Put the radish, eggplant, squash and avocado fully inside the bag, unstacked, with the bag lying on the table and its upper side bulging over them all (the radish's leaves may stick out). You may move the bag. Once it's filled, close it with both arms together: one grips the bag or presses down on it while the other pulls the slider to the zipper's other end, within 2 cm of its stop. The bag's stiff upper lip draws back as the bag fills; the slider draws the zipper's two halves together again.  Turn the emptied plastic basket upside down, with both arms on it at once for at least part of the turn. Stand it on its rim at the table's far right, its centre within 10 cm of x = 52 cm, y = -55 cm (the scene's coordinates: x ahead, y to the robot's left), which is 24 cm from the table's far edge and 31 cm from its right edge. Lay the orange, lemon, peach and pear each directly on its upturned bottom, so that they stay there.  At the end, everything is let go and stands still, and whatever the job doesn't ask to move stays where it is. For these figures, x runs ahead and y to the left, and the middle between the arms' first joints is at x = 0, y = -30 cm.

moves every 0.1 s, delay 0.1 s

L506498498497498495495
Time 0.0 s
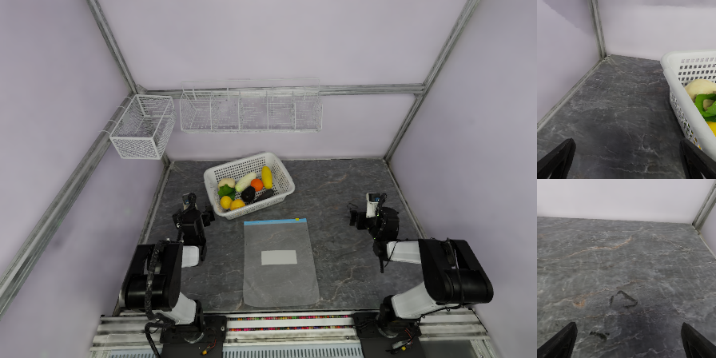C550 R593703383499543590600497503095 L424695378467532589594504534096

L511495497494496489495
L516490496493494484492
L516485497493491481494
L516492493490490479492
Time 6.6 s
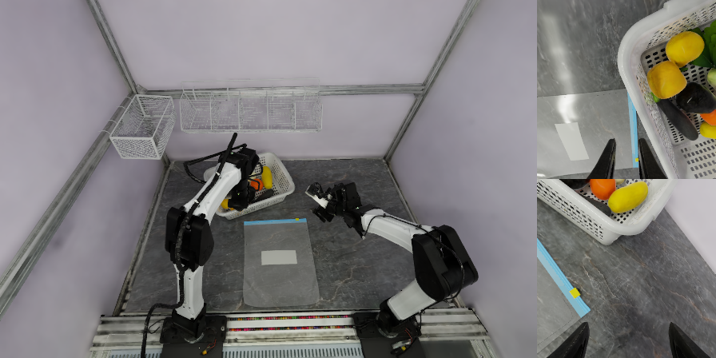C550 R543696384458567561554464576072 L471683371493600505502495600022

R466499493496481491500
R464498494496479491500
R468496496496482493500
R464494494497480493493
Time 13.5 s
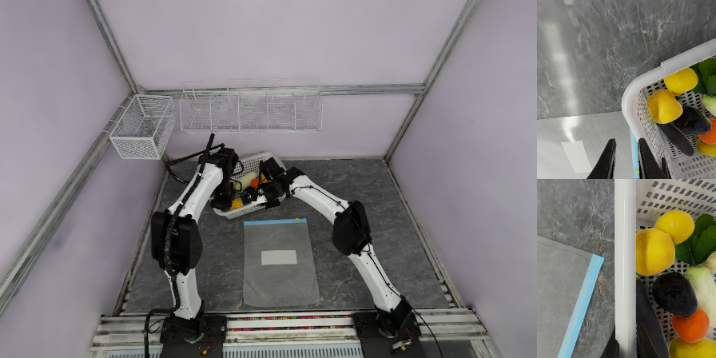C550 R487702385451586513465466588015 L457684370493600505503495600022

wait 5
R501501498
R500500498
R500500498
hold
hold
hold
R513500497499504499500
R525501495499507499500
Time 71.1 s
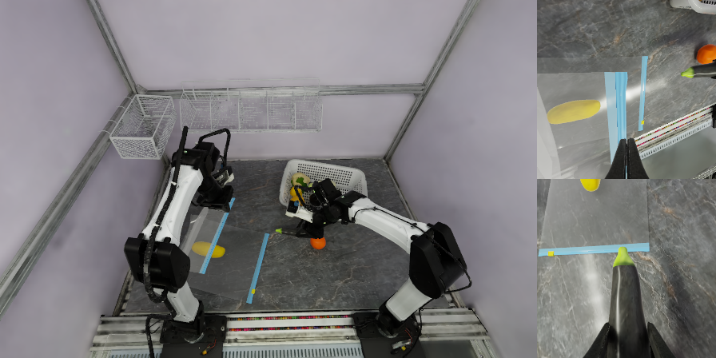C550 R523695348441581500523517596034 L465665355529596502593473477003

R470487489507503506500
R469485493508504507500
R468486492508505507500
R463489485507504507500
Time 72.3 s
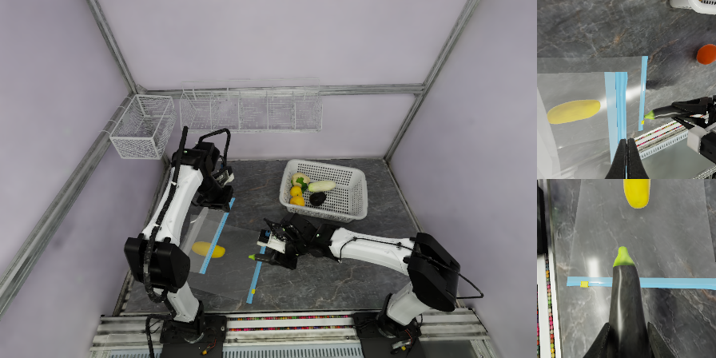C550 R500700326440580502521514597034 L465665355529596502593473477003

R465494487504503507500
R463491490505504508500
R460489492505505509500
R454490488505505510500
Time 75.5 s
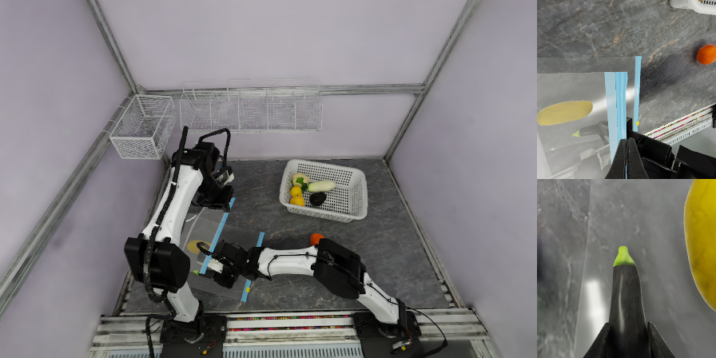C550 R450719319436577505522512597034 L465665355529596502593473477003

R494497499
R496497499
R497497499
R498497499
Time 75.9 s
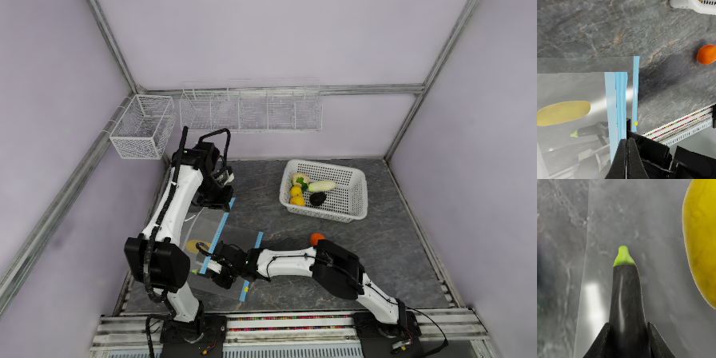C550 R448719319435576507524511596034 L465665355529596502593473477003

R498497499
R498497499
R498497499
R499498499
R499498500
R499498500
R499498500
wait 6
R500498500500499500515
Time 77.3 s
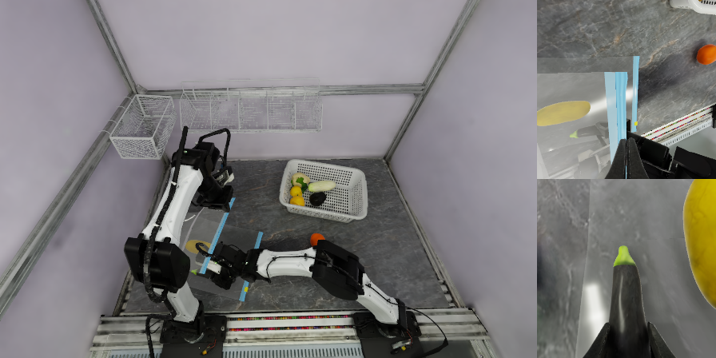C550 R448719319435576507524511596034 L465665355529596502593473477003

R500498500500499500515
R500498501500499500510
R500498501
hold
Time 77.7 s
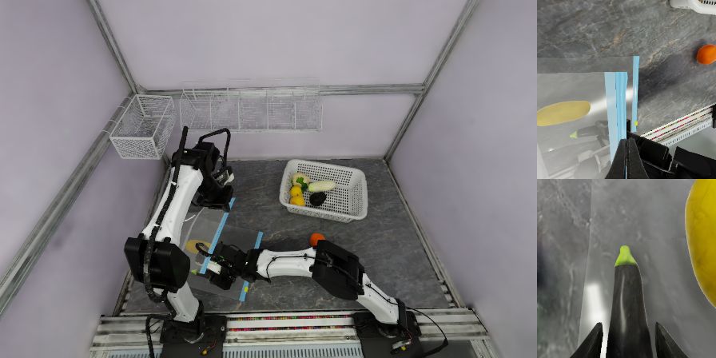C550 R448719318435575507524512596048 L465665355529596502593473477003

R500499502
R514493498
R528489495
R541484492
R533478494
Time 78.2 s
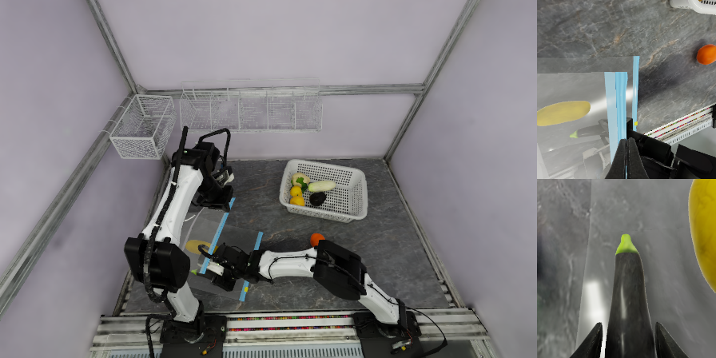C550 R452720317436577506523512597048 L465665355529596502593473477003

R529471496501501503500
R529466496501501505500
R538465494501501504500
R528468497501501504500
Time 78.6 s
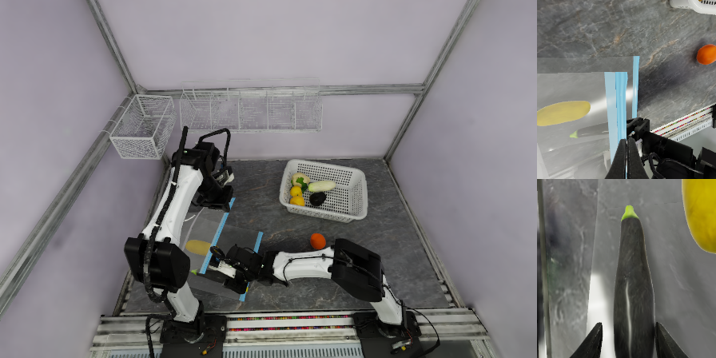C550 R463716314437578505523512597048 L465665355529596502593473477003

R532461507501503504500
R541460516500505502500
R547464525499508500500
R543466533498509499500
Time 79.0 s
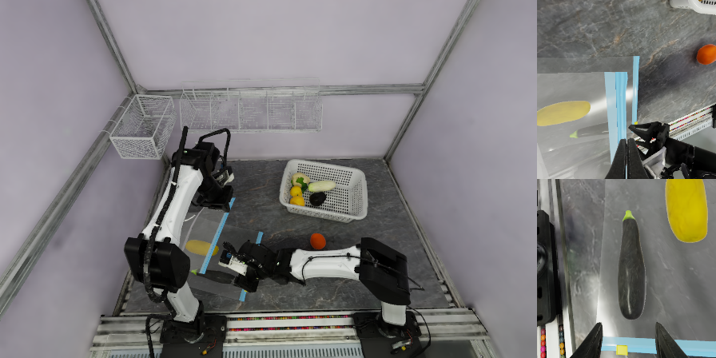C550 R472705315435576507525512596048 L465665355529596502593473477003

R537473533497509498500
R529487520497506497500
R528485519497506497506
R527477522498506499506
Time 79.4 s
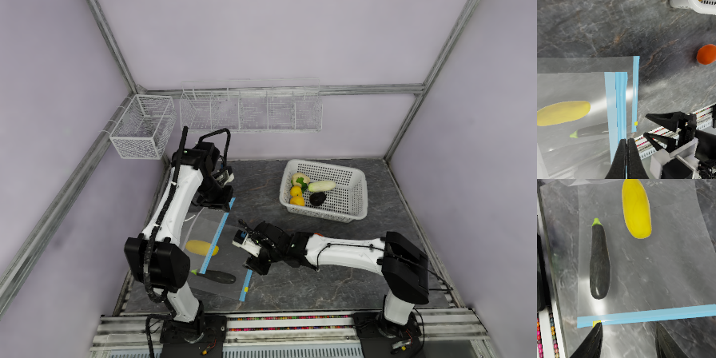C550 R481698326437576512534514593050 L465665355529596502593473477003

R529469528498507500500
R523469525499507501500
R522468524499506501500
R525471523498506500500
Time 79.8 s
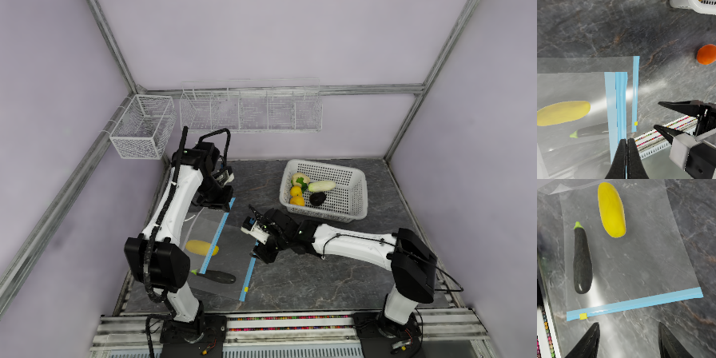C550 R487693334439578515541516590054 L465665355529596502593473477003

R529470526498507499500
R525473522498506500500
R526472521499506500505
R526472521498506500505
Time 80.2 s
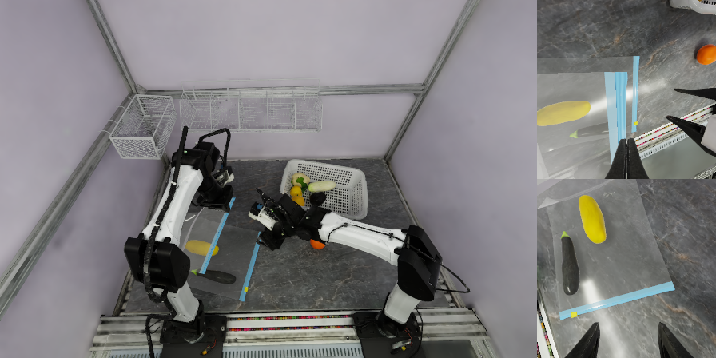C550 R492687343441579517548517586055 L465665355529596502593473477003

R530470525498507499500
R525474521498506500500
R527480521498506500500
R529487522497506499500
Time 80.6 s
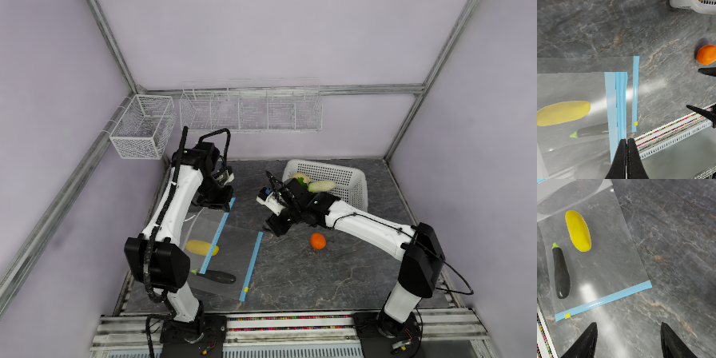C550 R498680352442579521554518582058 L465665355529596502593473477003

R533488527496508499500
R526489523497507499500
R525499523497506499505
R525510523495506498505
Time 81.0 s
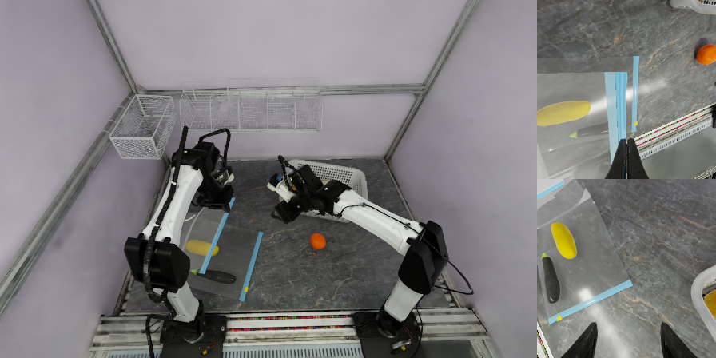C550 R506675361443578525561520577059 L465665355529596502593473477003

R528516528494507498500
R524512523495506499500
R523512523496506500500
R521513523497505500500
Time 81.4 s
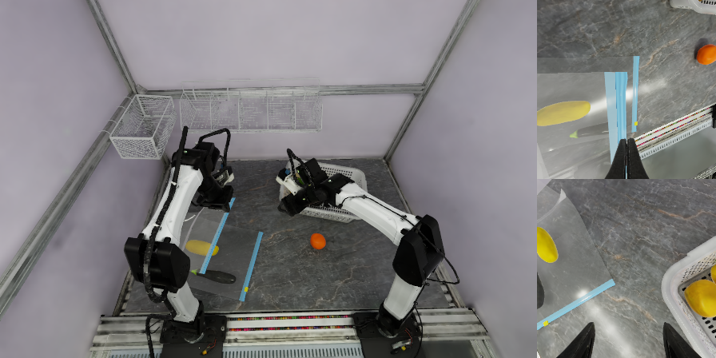C550 R513679370446580526567522571063 L465665355529596502593473477003

R523517528497506501500
R519514524497505501500
R520513526498505501505
R519511528499505502505
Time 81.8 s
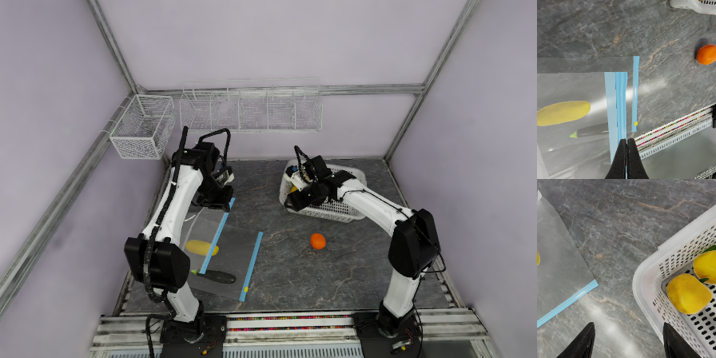C550 R520686378449582526572524565065 L465665355529596502593473477003

R522513533499506502500
R519511526499505502500
R520512527499506501500
R519512527499506502500
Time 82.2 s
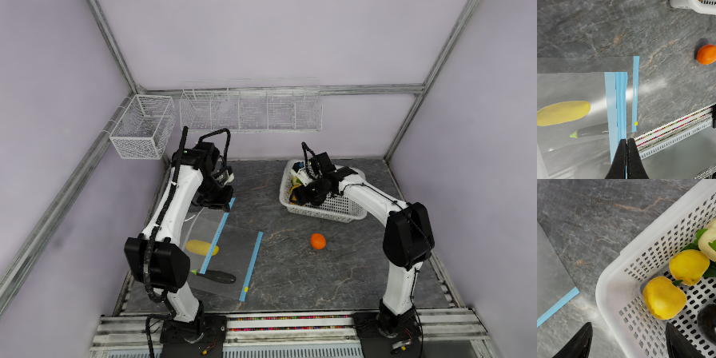C550 R526690387450582527576526559067 L465665355529596502593473477003

R521513532499506502500
R519512526499505502500
R518511522498505501500
R514508518499504501500
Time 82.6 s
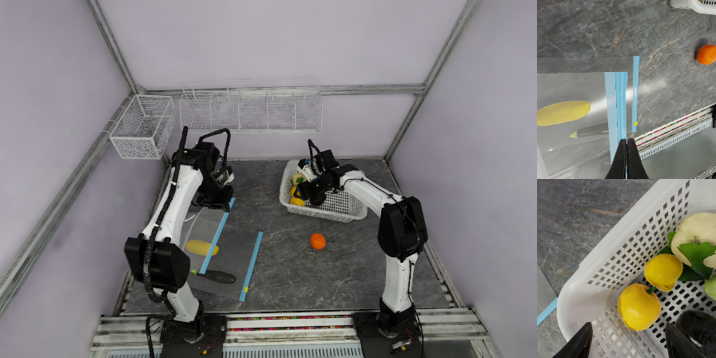C550 R530695395451583529579527555067 L465665355529596502593473477003

R512506517499503501500
R512507514499503501500
R512507512498503501500
R511506509498503501500
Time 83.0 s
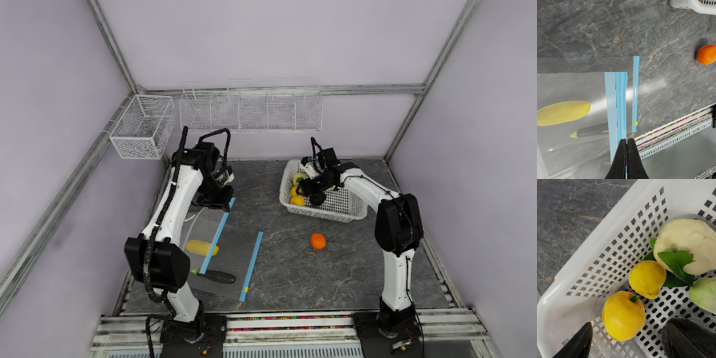C550 R533697400452583530581528552067 L465665355529596502593473477003

R509505508
R509505506
R509505506498502501500
R509505507498502501500
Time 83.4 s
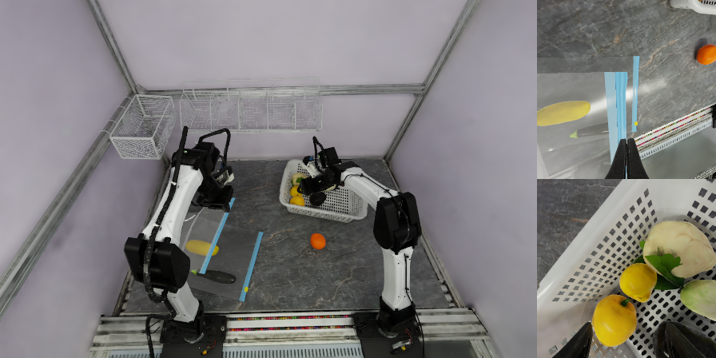C550 R535698403452582531582528550067 L465665355529596502593473477003

R508504505
R507503502
R506503499
R505502499
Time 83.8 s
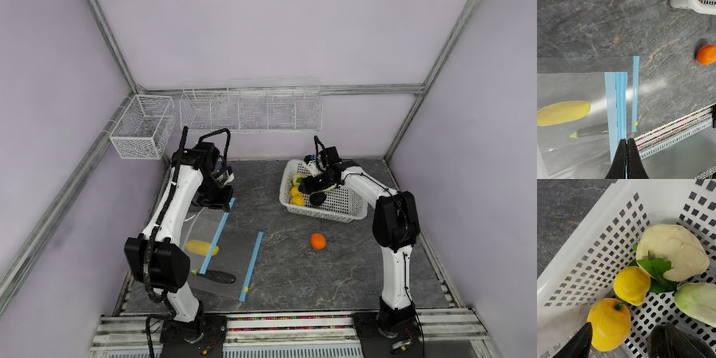C550 R536699404452582531582529550067 L465665355529596502593473477003

R505502499
R505503499
R504502499
R503502498
R501502498
R500502498
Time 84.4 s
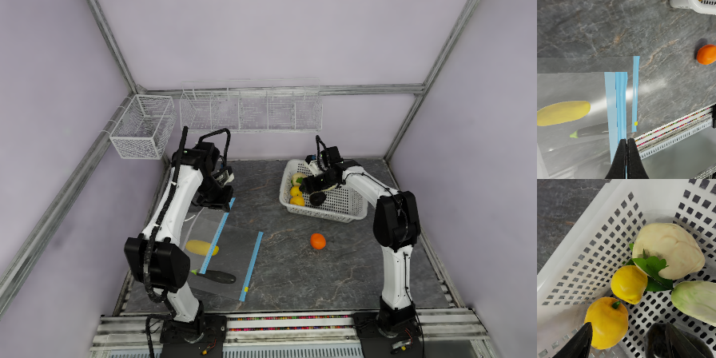C550 R537699404452582531582530549067 L465665355529596502593473477003

R500502499
hold
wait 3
R498505505497498502507
R496510510493495504507
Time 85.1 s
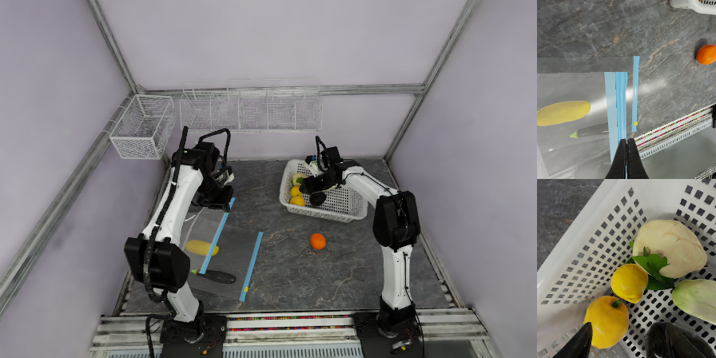C550 R537699404452582530582530549069 L465665355529596502593473477003

R489521514493494504505
R484531510493495503500
R485526501494496501500
R486520500496498501500
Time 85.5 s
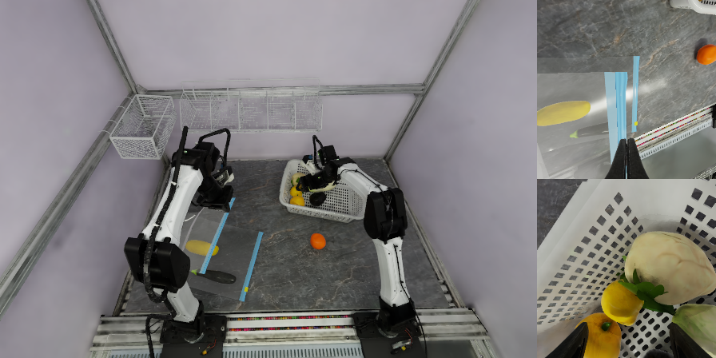C550 R534708410449583522579536549075 L465665355529596502593473477003

R484512501
R481511502
R480514504
R484510504
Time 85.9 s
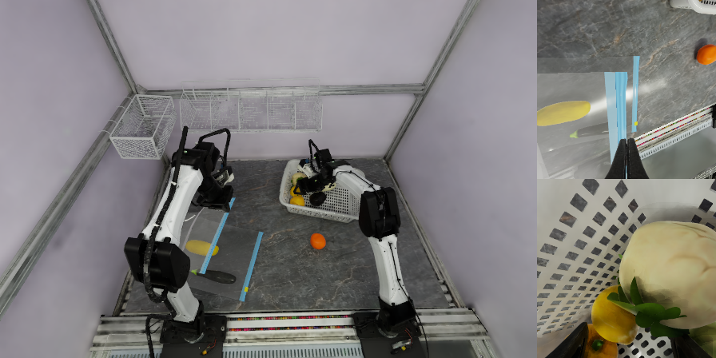C550 R532712410448583520579537550075 L465665355529596502593473477003

R488504503
R491501503502501501495
R490503503501501501495
R491504503501501501492
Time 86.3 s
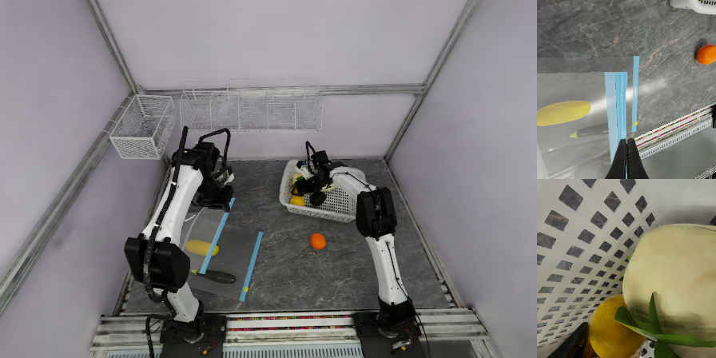C550 R530714411448583520578537550072 L465665355529596502593473477003

R491504501501501501492
R492501501501500501492
R493501501501500500492
R494502501501500500492
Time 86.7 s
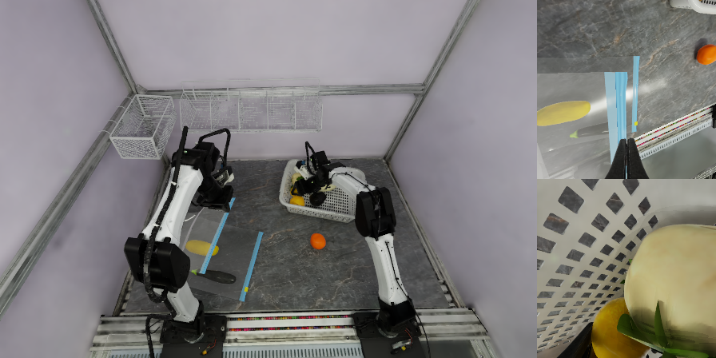C550 R529715411447582520578538551059 L465665355529596502593473477003

R495502501501501500492
R496502502501501500492
R498502502500501499492
R498503501500501499492
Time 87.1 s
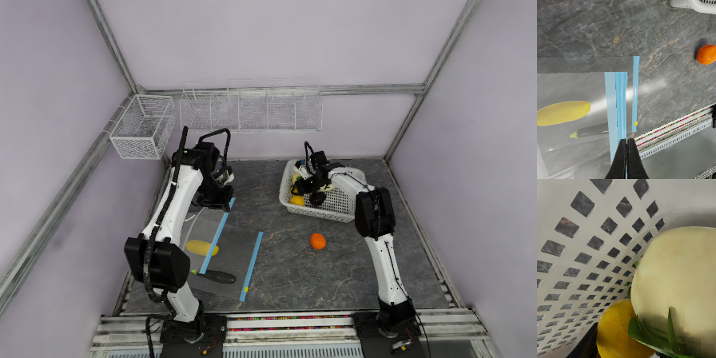C550 R528715411447582521578538551052 L465665355529596502593473477003

R499502500500500499492
R500501499500500499495
R500501499500500499495
R500486499500500499506
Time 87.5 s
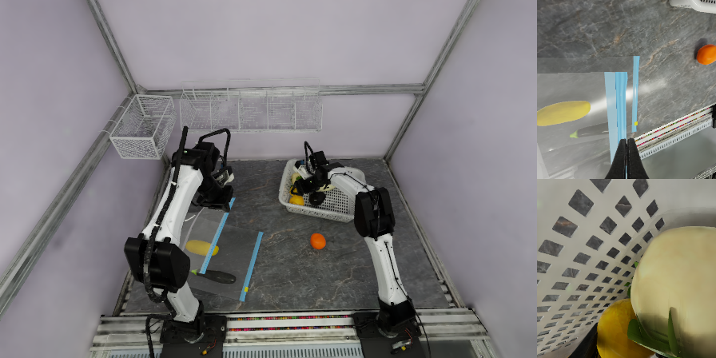C550 R528715412447582521578538550050 L465665355529596502593473477003

R501470498
R501456498
R502447497
R504459495
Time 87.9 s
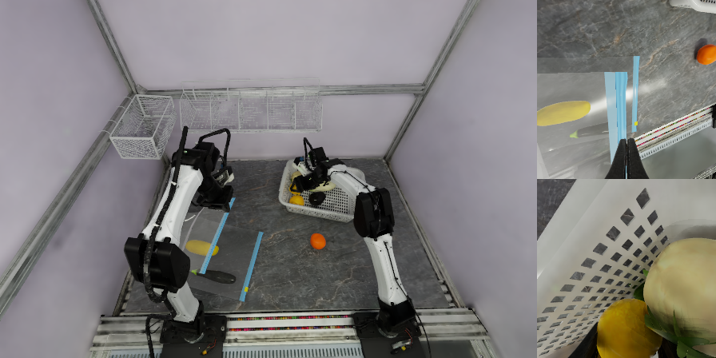C550 R526706413447582523578536551050 L465665355529596502593473477003

R505476492
R506491489496500499500
R505492491496500500500
R504491494
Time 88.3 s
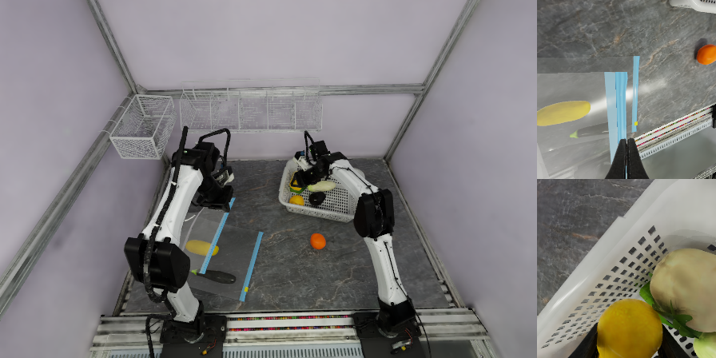C550 R527702413448582522578536551050 L465665355529596502593473477003

R504490495
R503489497
R502489499
R501488501
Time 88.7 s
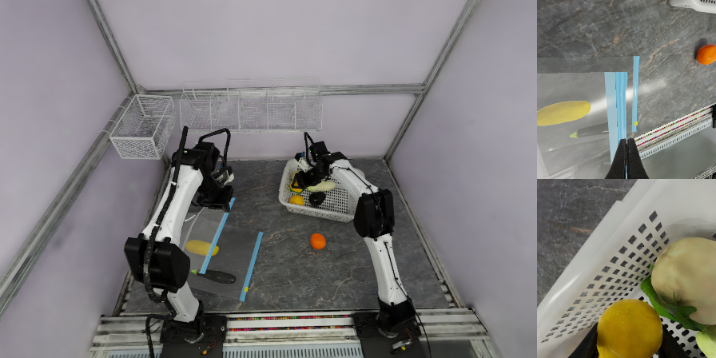C550 R527703411449584519579537550050 L465665355529596502593473477003

R500488502
R499489501
R499492500
R499493500
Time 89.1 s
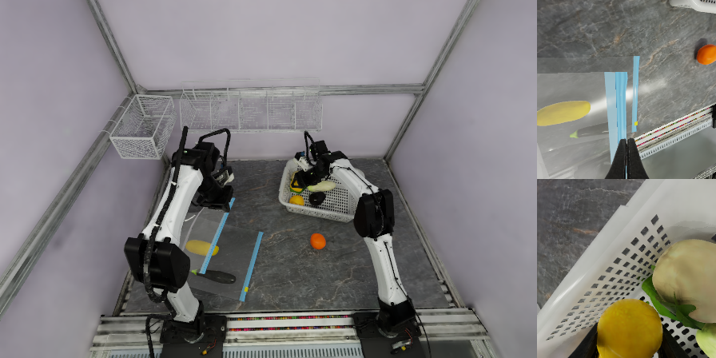C550 R527702411448583519578537550050 L465665355529596502593473477003

R500494500
R500497500
hold
hold
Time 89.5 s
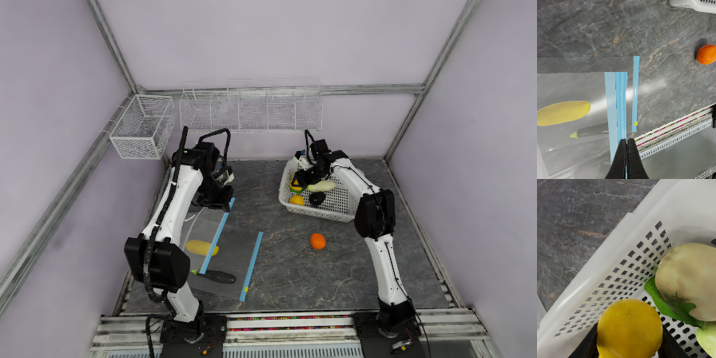C550 R527700411447582520578538551050 L465665355529596502593473477003

R501502500
R501503500
R501503500
R501502500
R501503500
R501503500
R500502500
hold
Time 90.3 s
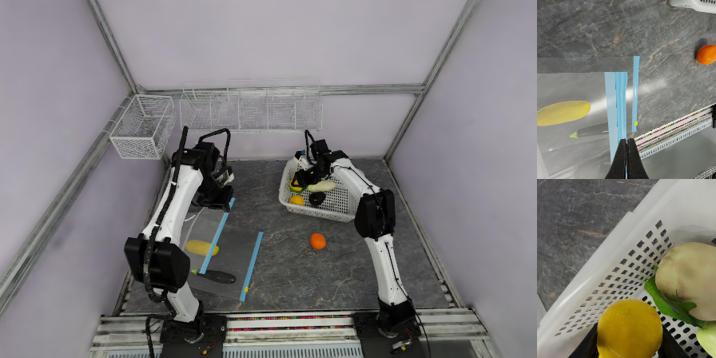C550 R527700411447582520578538550050 L465665355529596502593473477003

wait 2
R505488483
R510476465
R515462450501501500500
R513448450505501501500
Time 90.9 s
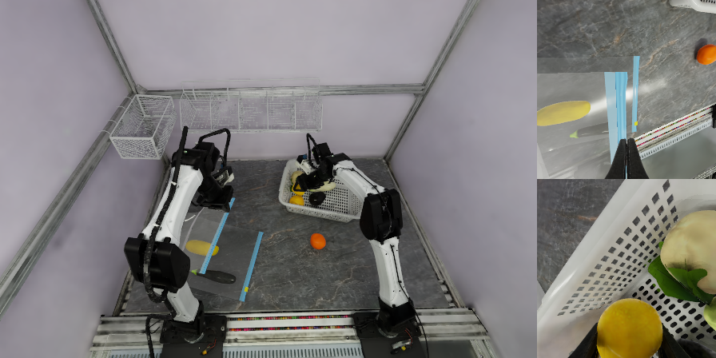C550 R530699402448584517578539549050 L465665355529596502593473477003

R512449452505501501500
R513459450503502500500
R512478453
R511492455497502498500
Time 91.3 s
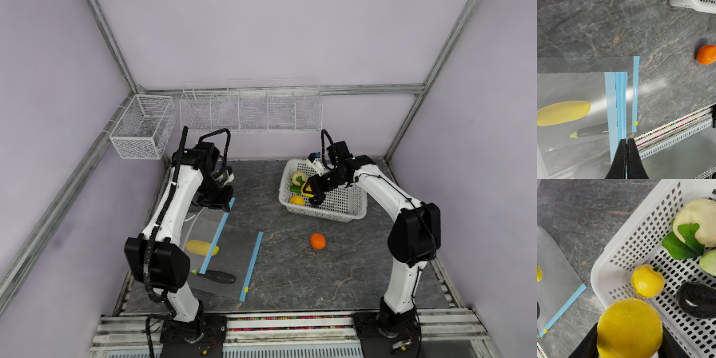C550 R536679386446581524578537551050 L465665355529596502593473477003

R509498458497501497500
R505503471496501497500
R506510470497501497500
R507516468497501497500
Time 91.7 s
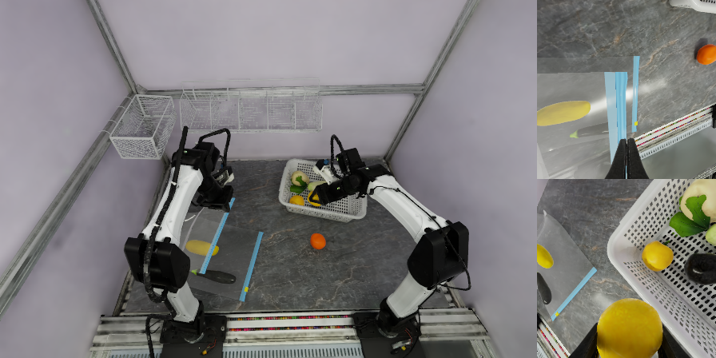C550 R539675374445580524578538550050 L465665355529596502593473477003

R510523459497501496500
R506515473499501497500
R505517478
R505523480
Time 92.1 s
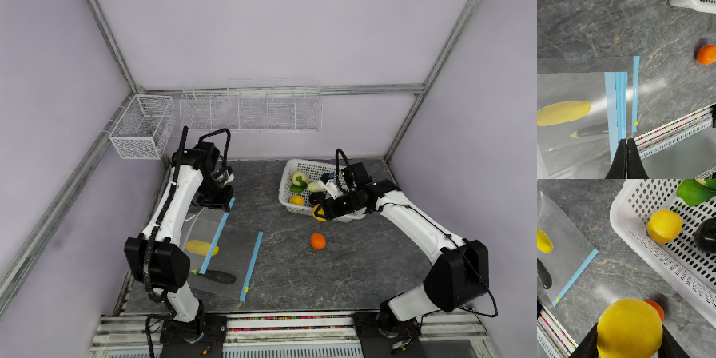C550 R543678361446581522578539549050 L465665355529596502593473477003

R507533472
R504525480
R503523482
R504524482
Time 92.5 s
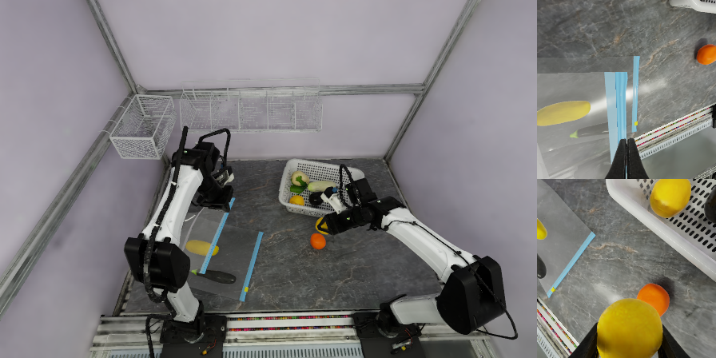C550 R546686351446582522578539549050 L465665355529596502593473477003

R507532474
R505525481
R504524483
R505526482
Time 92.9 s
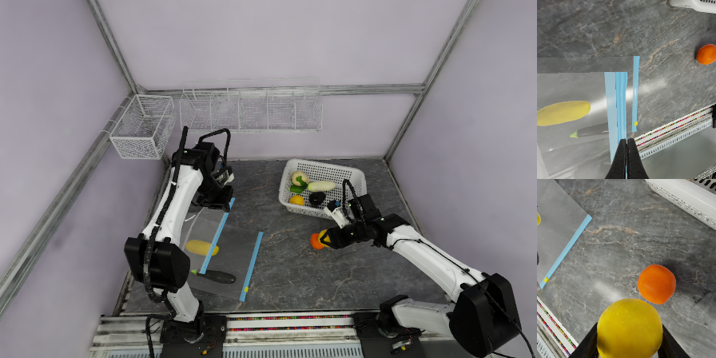C550 R548693342446581522578538549050 L465665355529596502593473477003

R507533474
R506526480
R504525487
R502526493
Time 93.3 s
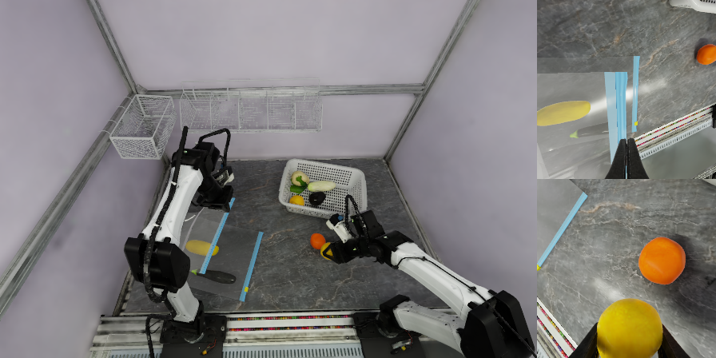C550 R550700334446581522578538549050 L465665355529596502593473477003

R503530491
R503527492
R502520496
R501516499
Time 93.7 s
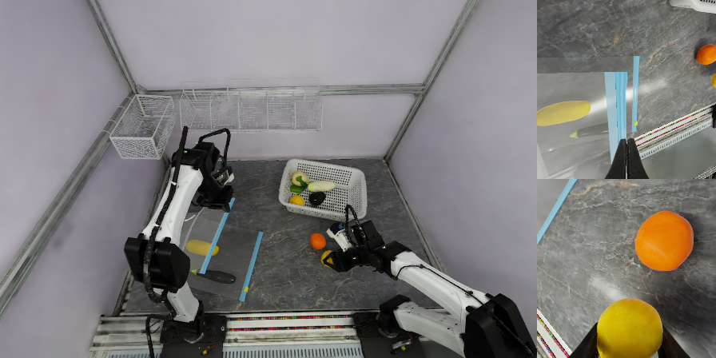C550 R552708330446581522578538549050 L465665355529596502593473477003

R500513499
R500513500
R501513501
R501515501
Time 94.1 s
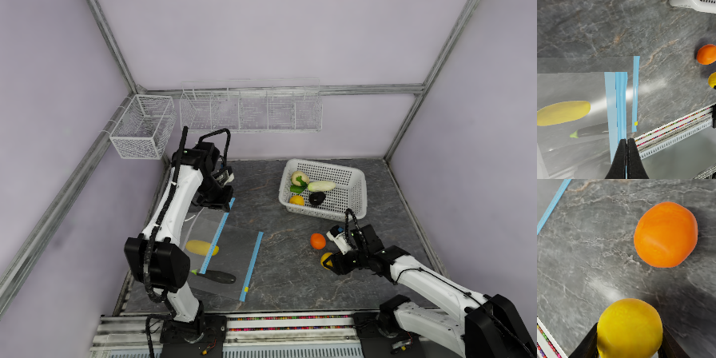C550 R552710329446581523578538550050 L465665355529596502593473477003

R501516500499501497500
R502518500498501497500
R501515500498501497500
R501512501498500497500
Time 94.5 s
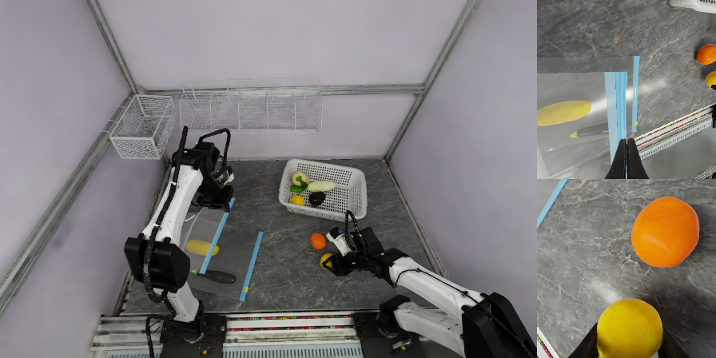C550 R552713329445580524578538550050 L465665355529596502593473477003

R501509501498500497500
R501509500498500497500
R502509499497501497500
R502509499497501497500
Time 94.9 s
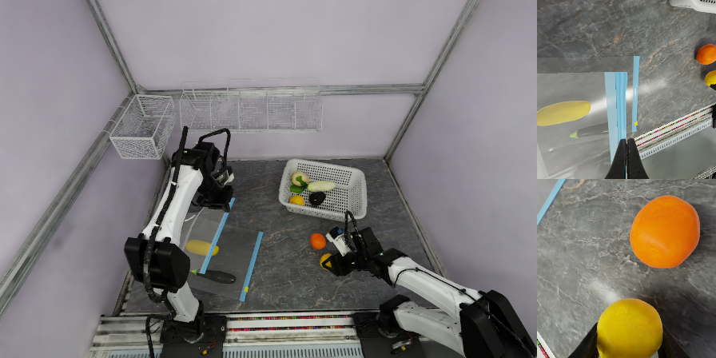C550 R551713330445580524578538550050 L465665355529596502593473477003

R502508499498500497500
R501505500
hold
hold
